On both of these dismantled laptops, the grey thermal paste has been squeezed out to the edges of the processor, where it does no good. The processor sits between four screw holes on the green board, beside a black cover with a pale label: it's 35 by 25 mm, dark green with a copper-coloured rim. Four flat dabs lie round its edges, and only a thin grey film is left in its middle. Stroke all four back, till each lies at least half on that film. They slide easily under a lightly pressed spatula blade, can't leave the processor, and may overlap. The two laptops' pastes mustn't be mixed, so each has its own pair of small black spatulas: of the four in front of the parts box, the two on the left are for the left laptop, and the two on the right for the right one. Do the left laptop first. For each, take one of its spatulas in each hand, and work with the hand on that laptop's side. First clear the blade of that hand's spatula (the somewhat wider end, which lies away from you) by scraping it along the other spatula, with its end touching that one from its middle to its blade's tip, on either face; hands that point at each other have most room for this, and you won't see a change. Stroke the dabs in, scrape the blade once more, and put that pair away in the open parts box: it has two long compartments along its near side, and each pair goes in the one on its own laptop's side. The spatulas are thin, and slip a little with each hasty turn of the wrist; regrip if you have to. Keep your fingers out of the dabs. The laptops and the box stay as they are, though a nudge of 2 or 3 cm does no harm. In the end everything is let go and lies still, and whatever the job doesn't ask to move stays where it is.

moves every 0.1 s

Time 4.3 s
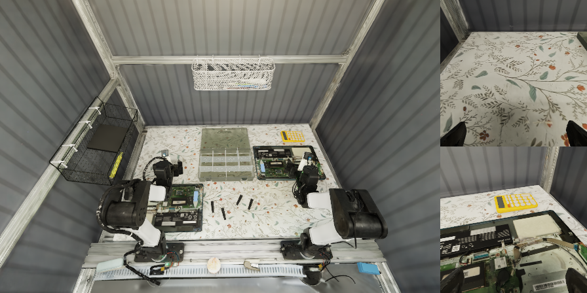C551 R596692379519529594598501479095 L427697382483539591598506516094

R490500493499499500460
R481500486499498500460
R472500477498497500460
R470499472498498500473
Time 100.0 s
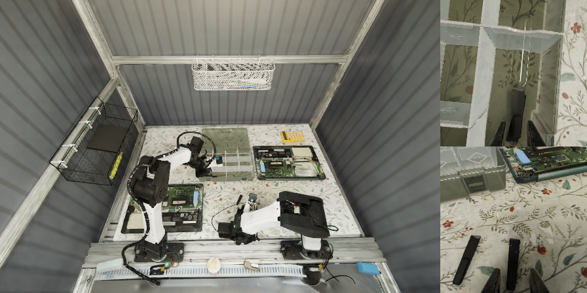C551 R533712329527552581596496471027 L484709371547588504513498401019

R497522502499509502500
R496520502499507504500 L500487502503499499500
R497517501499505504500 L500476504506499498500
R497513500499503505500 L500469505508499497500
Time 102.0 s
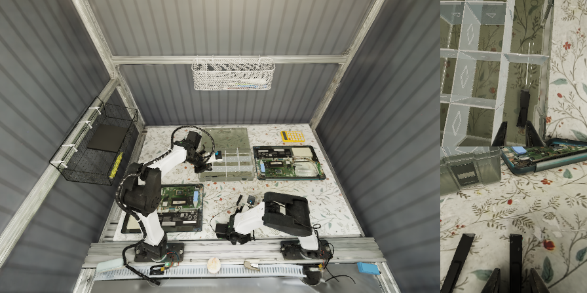C551 R532718330531550581594498465027 L485694372551585516513510401017

R499507497496501502500 L500491502503499499500
R499507497496501502500 L500496502
R499507497496501501500
R499507497496501501500 L500502502
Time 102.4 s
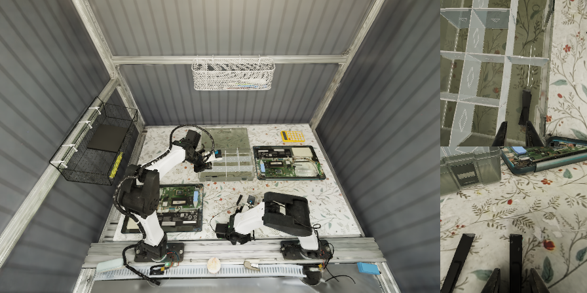C551 R532718330531550581594498465027 L485692372551584517514512402017

R499507497496501502500 L500502501
R499507497497501502500 L500501501
R499507497497501502500
R499507497496501501500
R499507497496501501500
R499507497497501502500
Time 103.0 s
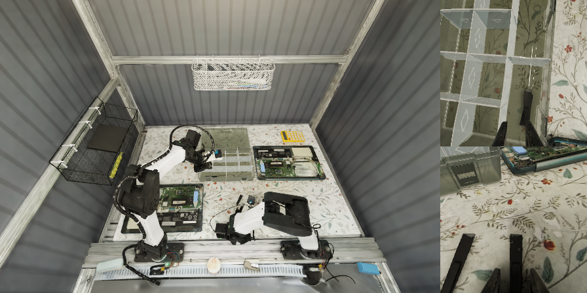C551 R532718330531550581594498465027 L485692372552584518514513402017

R499507497496501501500 L500502500
R499507497496501501500 L500502500
R499505497497501501493 L500502500
R499503497497501501493 L500502500
R500504496496500501486 L500502499
R502504496496500500488 L500502499
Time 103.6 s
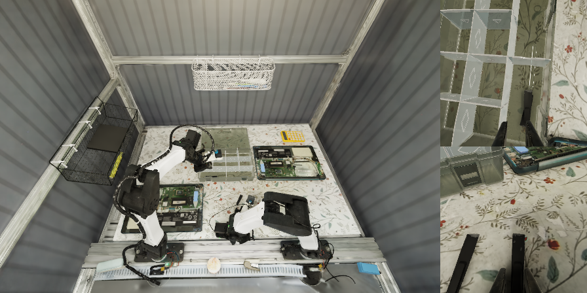C551 R531718331530550581594501465014 L485692372552584518514513402017

R503503495496500499490 L500502499
R504503495496501499493 L500502499
R504504495496501499493
R504503495496500499495 L500502499
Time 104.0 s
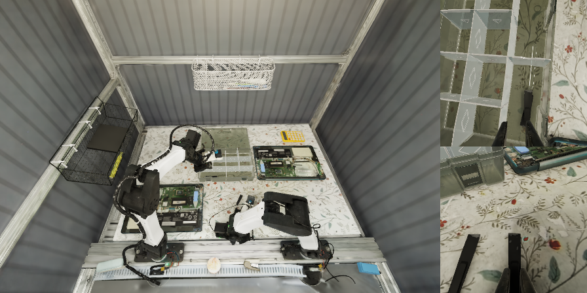C551 R531718331530550581594501465010 L485692372552584518514513402017

R504503495496500499495
R504503495496500499491
R504503496497500499491
R504503496497500499491
R503503497
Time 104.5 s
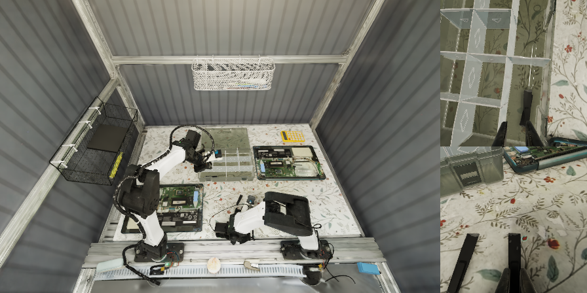C551 R531718331530551581594501465010 L485692372551584518514512402017

R503503497
R503502498
R503503498
R502502498
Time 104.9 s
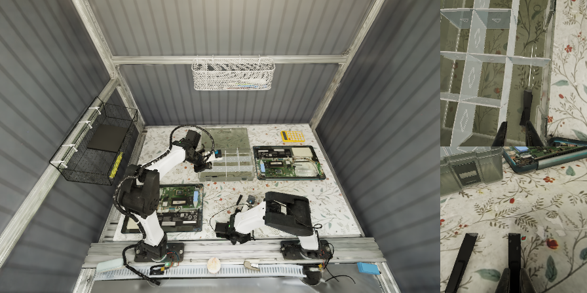C551 R532718330530551580594500465010 L485692372551584518514512402017

R502502498
R502503498
R502503498
R501502498
R501502498
R502502498
R502502498
R502502498
R502502498
R499496499499501502491 L500501500500500500511
R496490500500501505491 L499501500500500500511
R493484500500501508491 L505500492500497498506
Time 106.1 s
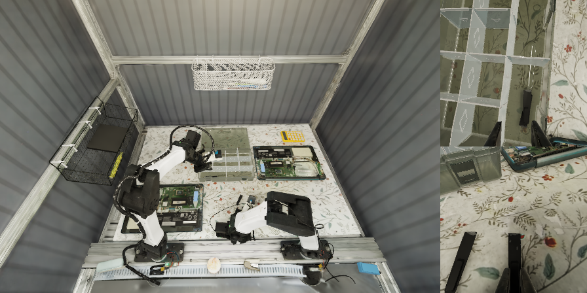C551 R532717330530554579593501464010 L485693372551584518514512402028

R490479502502500510491 L510500484501494497500
R494479505504497508491 L517497474502489494500
R497479509506493504491 L523486472506485492500
R499478512508491502491 L524477478509483490500
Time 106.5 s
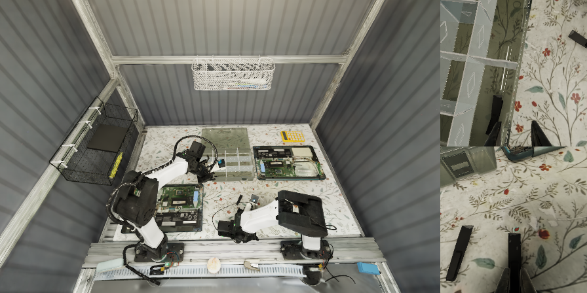C551 R532716327526561575593504464010 L489698361551584517520507402028

R499475515509487501491 L525477482510481489500
R501471518509483501491 L524481483509479488500
R502469520510482501491 L522484484508480489500
R502465523511480501491 L523484485508478487500
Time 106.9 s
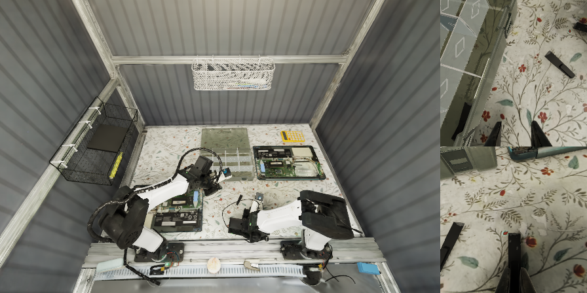C551 R538715327514566574598502480010 L497697348553580529535510407028

R501463524511478501491 L525483487509475486500
R499465523512482500491 L520483493508478487500
R500462523512480500491 L522484496509476486500
R502462523512478499491 L523485499509473484500
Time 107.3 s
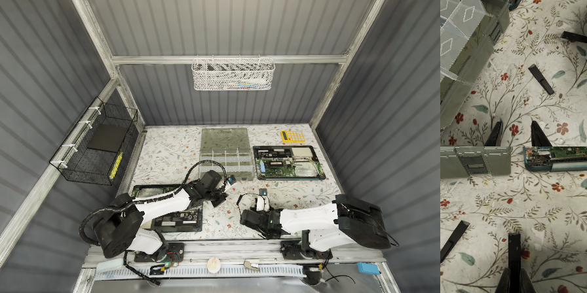C551 R542711329497568573600502502010 L504699339553575540551510414028

R511461523511476499491 L525490498510471483500
R511458524511475499491 L526492501510470482500
R511459524510474498491 L525494509510467481500
R513462524510474496491 L523498512509466481500
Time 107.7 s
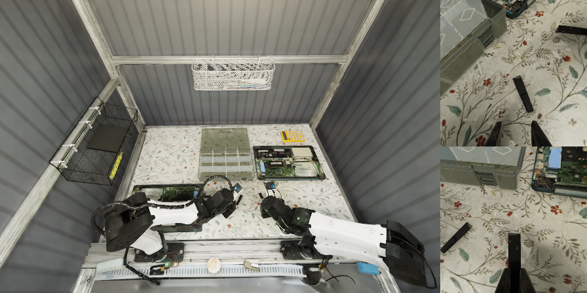C551 R548703333476568570596507526010 L512703333549568555569509428028

R519468528510475495491 L519497513509469482500
R523474532510475494491 L516496513509472482500
R516479526510480495491 L512488515508478484500
R512480528512481497491 L510486515507484486500
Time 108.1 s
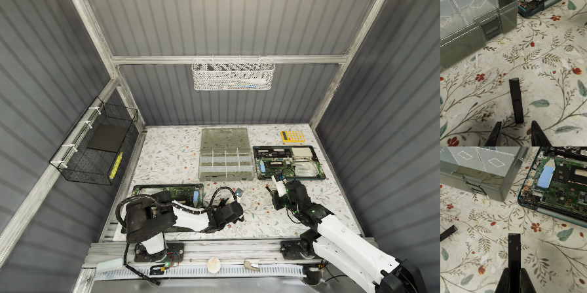C551 R556701339464568564590507544010 L515709332541562566583505444028

R511476534514483499491 L509486514507488488500
R522473547517487501491 L510491512506490490500
R514468543519491500491 L509491509505493493500
R512460548523490500491 L508489509505494494500
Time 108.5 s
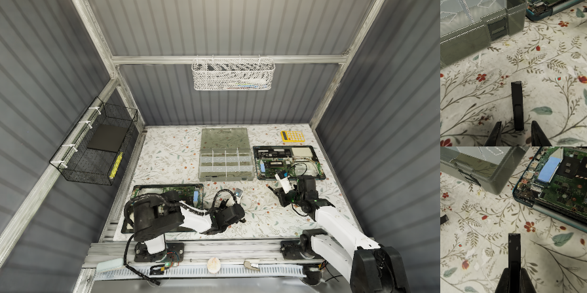C551 R561704343453569555583513554010 L516711333539559570586502449028

R513457550524490499491 L507486510505495494500
R523460554523494498491 L508487509505496494500
R522465550521495497491 L507488508504497495500
R519470542519496495491 L506489508504497496500
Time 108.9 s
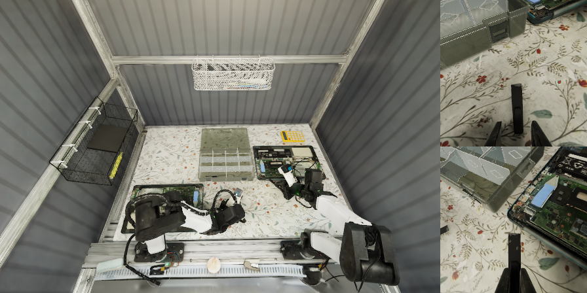C551 R565701352444562555577514562010 L516711333540558571587501451028

R518471538518498495491 L506489507504497496500
R518473536517499494491 L505489507504497496500
R519476533515501493491 L505489507504497496500
R519478532514502493491 L505489507504497496500
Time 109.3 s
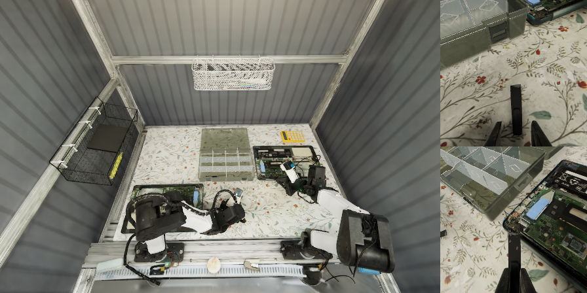C551 R566699356439557555573513567010 L517711334540558571587501451028

R519479531513503493491 L505490507504497497500
R520481531512503493491 L504491506503498497500
R520481531512503493491 L504493505503499498500
R518481529511504492491 L504494503
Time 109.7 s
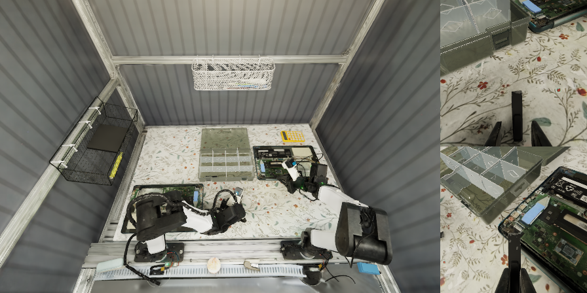C551 R568698358437555555571512569010 L517709335540555574588500453028

R516482525511504492491 L503496502
R515483523510505492491
R516485523509506492491
R516485523509506492491 L499502499
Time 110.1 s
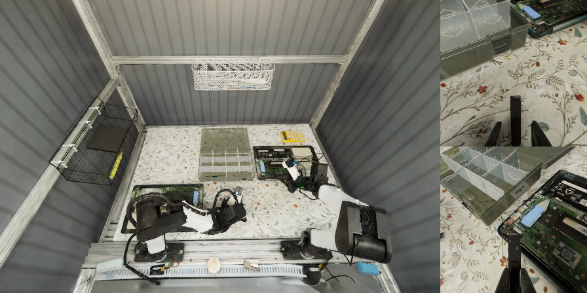C551 R568697359436554555570511570010 L518708335540553574588499453028

R516485523509506492491 L499502500
R515488520508506492491 L499502499
R513495514505506493491
R510500508502505494491
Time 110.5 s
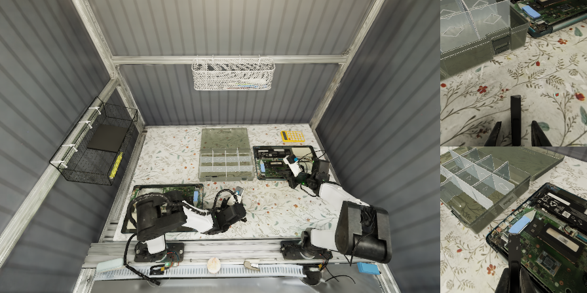C551 R570693364440552561572503569010 L518708335540554574588500453028

R508501504500504496491
R505501503500503498491
R502500501
hold
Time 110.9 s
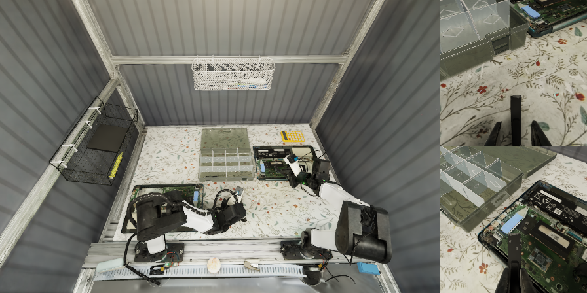C551 R572694365444554563575500567010 L518708335540554574588500453028

hold
R498499499
R498499499
R499499499
R499499499
hold
R498500499
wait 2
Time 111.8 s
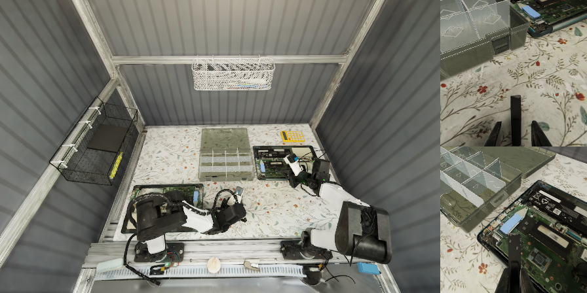C551 R572694365444554563575500566010 L518708335540554574588500453028

L500505500
L500509500499499500500
L500514501
L500515501
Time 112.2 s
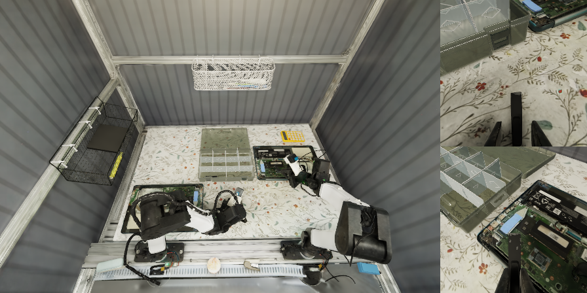C551 R572694365444554563575501566010 L518711335539555574588501453028

L501512501500498499500
L502509501500498498500
L502507502500498497500
L501505502500498497500
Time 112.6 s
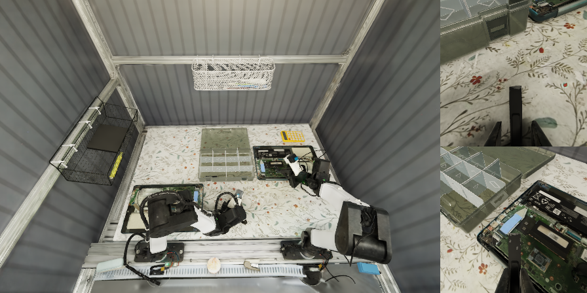C551 R572694365444554563575500566010 L518715335539555574588502453028

L501506502500498497500
L500506502500498498500
L499505501
L497505501
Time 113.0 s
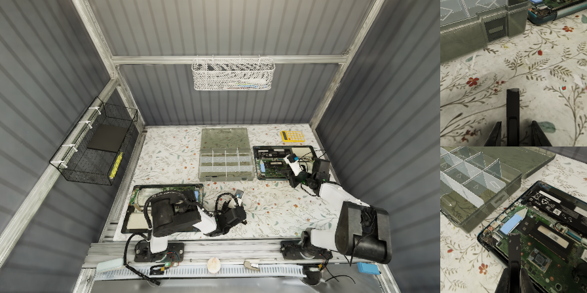C551 R572694365444554563575501566010 L519716336540553575588500453028

L496505500
L496505500
L496505500
L496505500
L496505500
L496505500
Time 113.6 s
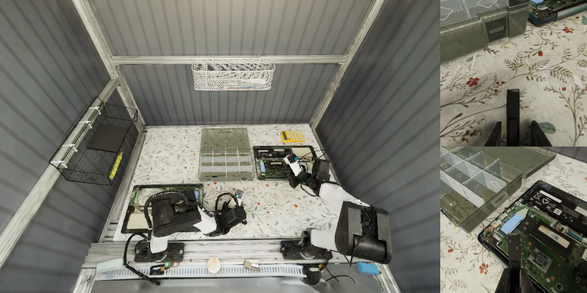C551 R572694365444554563575501566010 L519716336540553575589499454028

L496505500
L497505499
L497505499
L497505499
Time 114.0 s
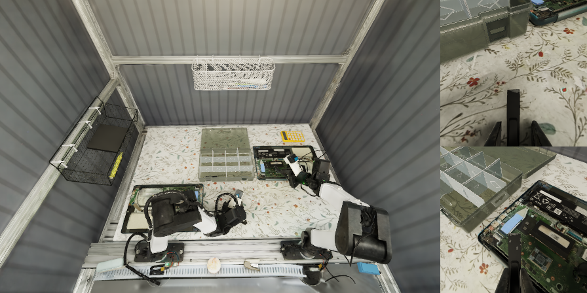C551 R572694365444554563575501566010 L519716336540553575589498454028

L497505499
L497504499499500502493
L497503499499500502493
L498503498499500502486
L500503497499501501488
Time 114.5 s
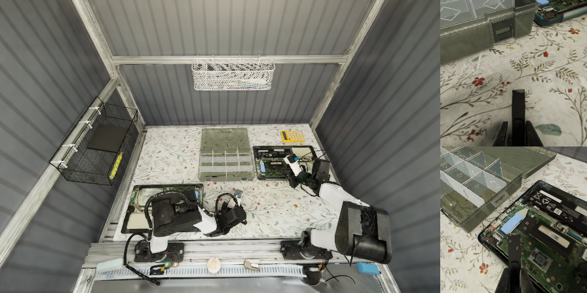C551 R572694365444554563575501566010 L518716336537552577590500456014

L501503497498502501490
L503503496498503500493
L503503496498503500493
L503503496498503500495
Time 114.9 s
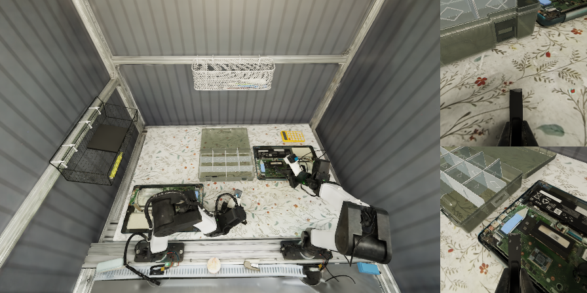C551 R572694365444554563575501566010 L517716337536552577590501457010

L502503497498503500491
L502503497498503500491
L502503497498502500491
L502502497498502500491
L502503497
L502503497498502501491
L502502497
L502502497
L502503497498502501491
R494501495501496501491 L504495498499502499491
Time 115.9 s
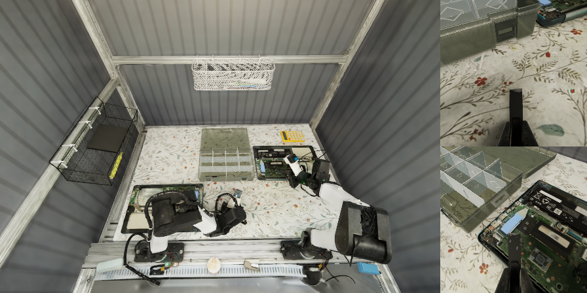C551 R572694365443554563575501566010 L517716337537552577590500457010

R488502491502492503491 L506488498500502497491
R477503484503485506491 L507482499500502495491
R469503479505480508491 L509475500501502493491
R462503475506476509491 L504469502502502494491
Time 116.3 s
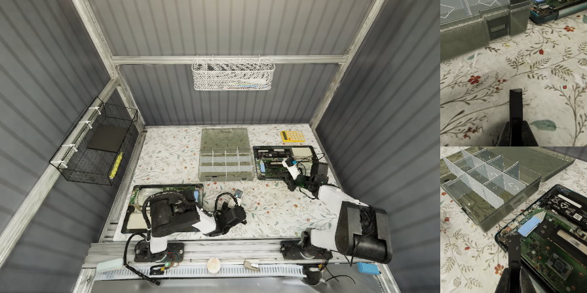C551 R566695360433549556566504575010 L519716335540555574588498453010

R459505473506474510491 L499465504503502495491
R460504473506475510491 L493452507503504496491
R462502474507475511491 L489440510504505497491
R472500480506481508491 L492443512505504496491
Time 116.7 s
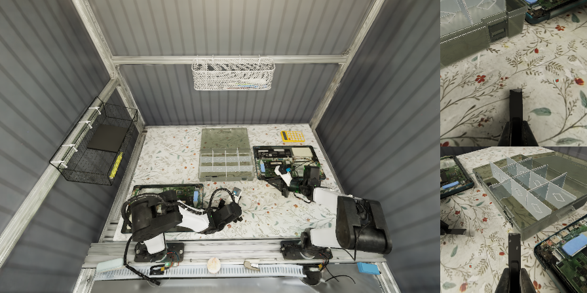C551 R554697351417539540545507589010 L515708334545558568585496447010

R471500480506481509491 L492448511506504497491
R468501477506479510491 L490457508505505500491
R463504473506476511491 L488459509505504501491
R465504473506476511491 L491456510506503499491
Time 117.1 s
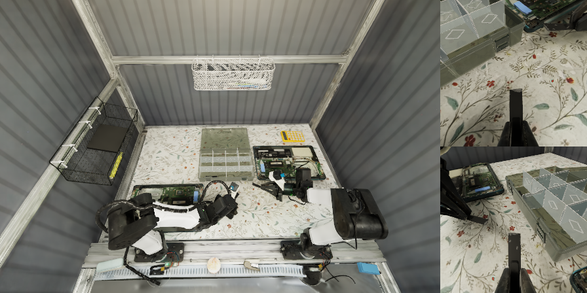C551 R544698344407530522525506597010 L512701334548561563581498441010

R475501481506483509491 L496461510507501497491
R479499485506486508491 L500465511507500496491
R481499487505488507491 L502465513508499495491
R480500487503488506491 L504462515509498493491
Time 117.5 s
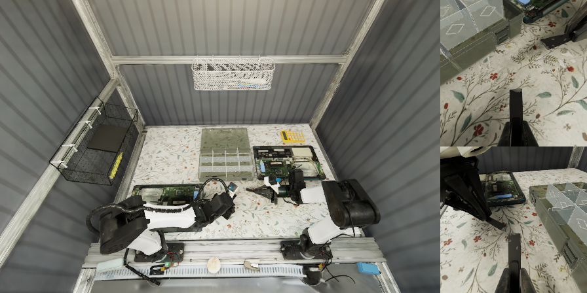C551 R536699339403522509509501600010 L509701332547566559578500438010

R486501491500492504491 L506459516510497491491
R488501493499495503491 L507458517510497491491
R490501495498496502491 L507458517510496491491
R489503495497497502491 L508458518510496490491
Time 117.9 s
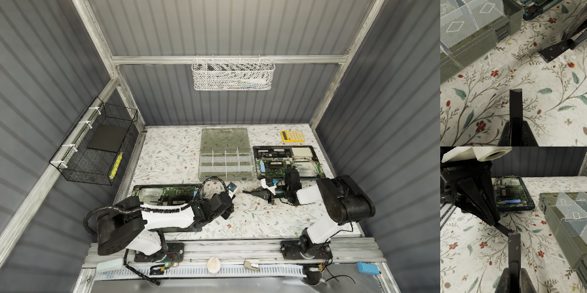C551 R532698337402519503503498600010 L508701332547567558577500437010

R490503497497497502491 L509457518511496490491
R492503497497498501491 L510456519511496489491
R492503499 L509455519511496489491
R492503499 L509454519511496489491
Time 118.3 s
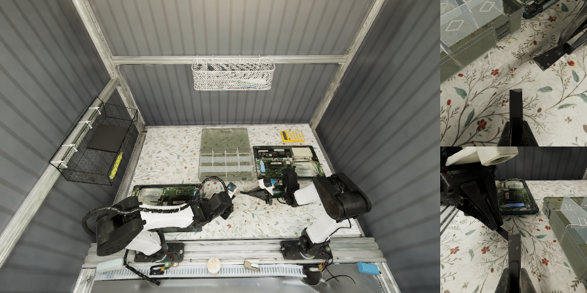C551 R530698336401517500500498600010 L507700332547567557577500436010

R494505500497501500491 L510455519511496489491
R497506501497501499491 L511456519511496489491
R499506503497502499491 L511457519512496489491
R499505503497502498491 L510457519512495489491
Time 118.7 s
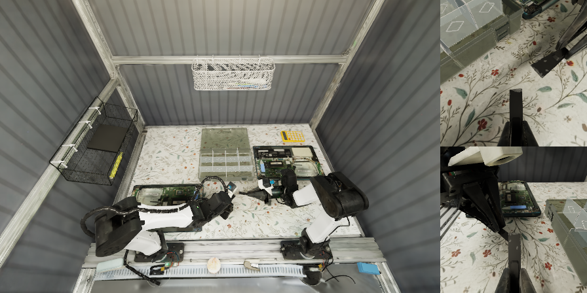C551 R529698336401516499499498600010 L507700332548567557577500436010

R499506503497502498491 L510457519512495489491
R499506502497502498491 L509461518511495490491
R500506503497502498491 L506472515508496493491
R500505503498502498491 L503485509505497496491
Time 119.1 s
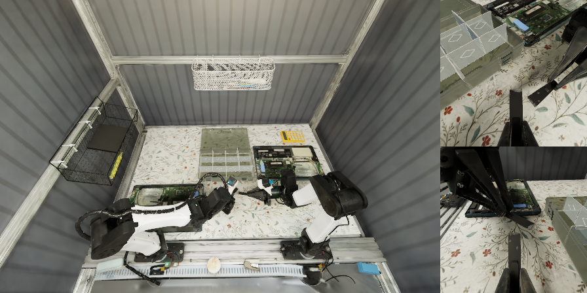C551 R528698336401517500500500600010 L510691335551559563578499438010

R500503502 L501495504502498499491
hold
hold
hold
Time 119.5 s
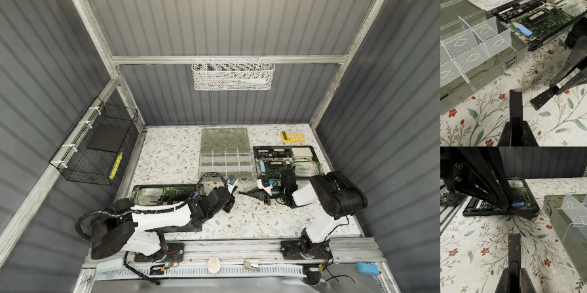C551 R528699336402518501501500600010 L509689337550557565580500439010

L501501498
hold
hold
hold
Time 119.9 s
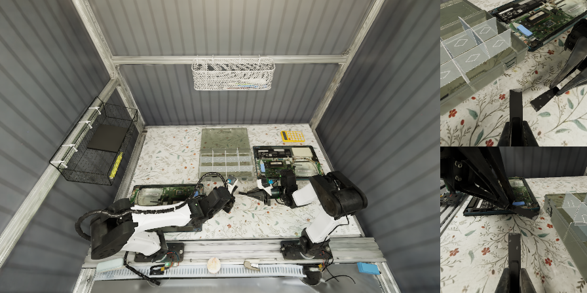C551 R528699336402518501501501600010 L510689337550557565580500439010

hold
R496498500
R493497500
R488495500
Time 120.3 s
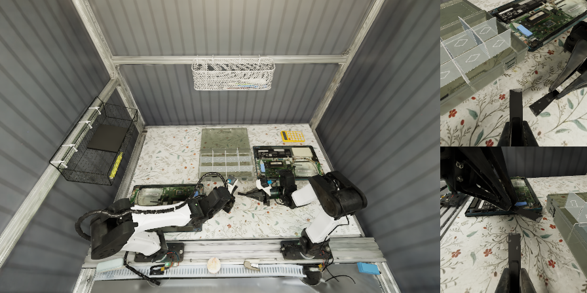C551 R527699335402518500500502600010 L510689337550557565580500439010

R487493502
R487493503
R491493505502502501491
R493491505503502501491
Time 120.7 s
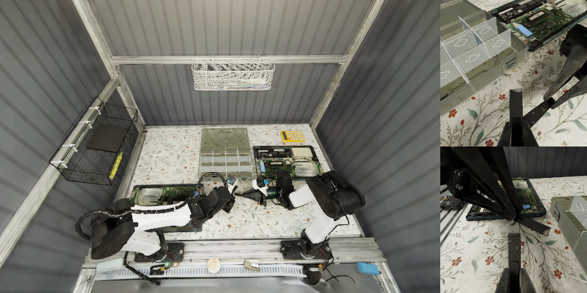C551 R523698334402519499499503600010 L510689337550557565580500439010

R494489506503502501491
R496487505503502501491
R497484506504501502491
R499485505504501502491
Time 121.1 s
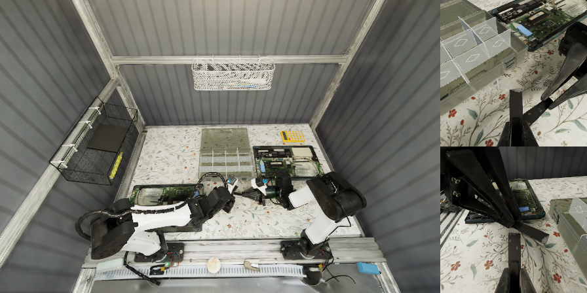C551 R522697335402519499500503600010 L510689337550557565580500439010

R499489504503501501491
R500493503
R500494502
R500493503503501501491
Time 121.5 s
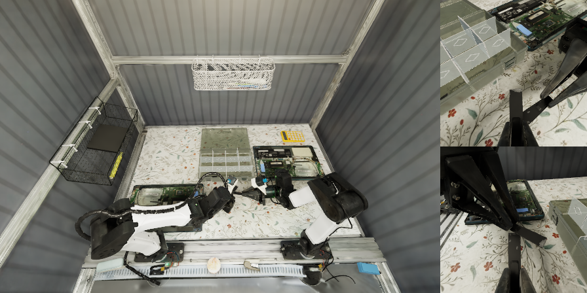C551 R522696335402519500500503600010 L510689337550557565579499439010

R500493503503501501491
R500494502503500501491
R500496502
R500497501
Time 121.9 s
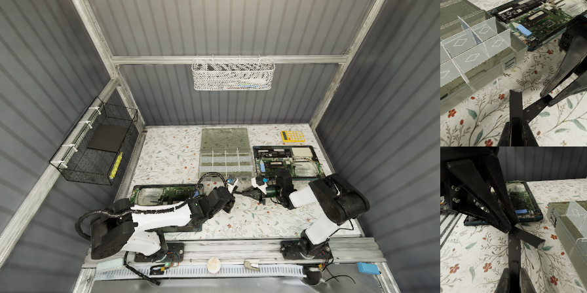C551 R522695335402518500501502600010 L510689337550557565579499439010

R500497501
R500497501
R499497501
R499497501
R499498501
R500498501
R500498500
R499498500
R499498500
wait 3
R503498503501501501491
R505498507501503501491
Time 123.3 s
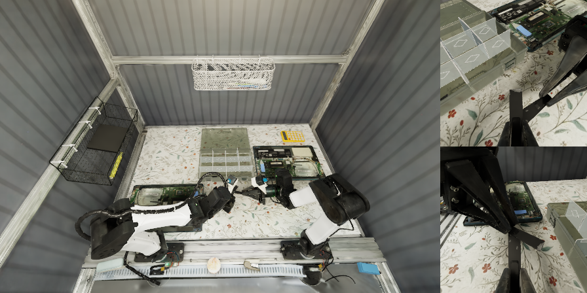C551 R522695336402518500501502600010 L510689337550557565580499439010

R507498509501504501491
R510499512501505501491 L499502500
R511499512501505500491 L499503499
R511500512500505500491 L498504499
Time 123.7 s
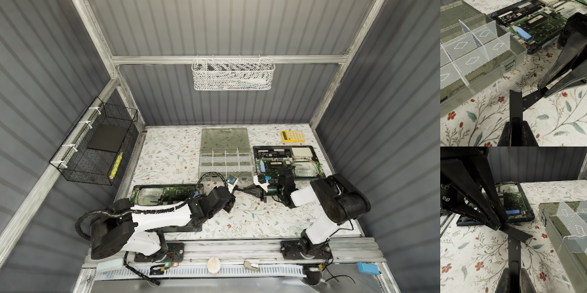C551 R524694339402518505505500600010 L510688337551555566580499440010

R511500511500505500491 L498504499
R511500511499505500491 L498505499
R511500511499505500491 L498505498
R511500511500505500491 L498505498
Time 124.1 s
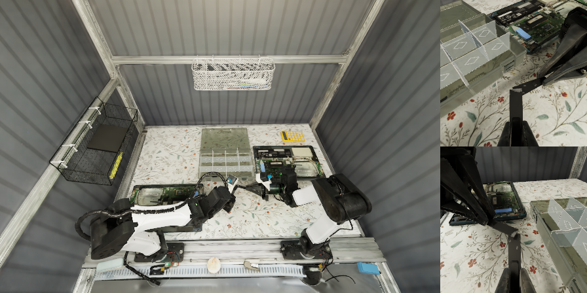C551 R527694342402518510510500599010 L510688337551556566580499439010

R511499511500506500491 L498504499
R511499511500506500491 L498504499
R513499510498507498491 L498504499
R515500508494507496491
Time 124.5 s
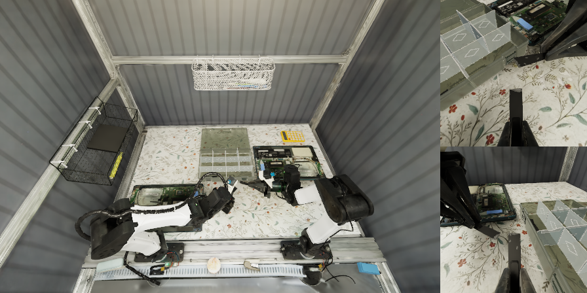C551 R530692346403517516515496599010 L509691336549560564579501439010

R521504506487510491491 L504494503502500497491
R527509506480514487491 L504493503503500496491
R531516505475517484491 L504493503503500496491
R533522503471518482491 L504494503502500496491
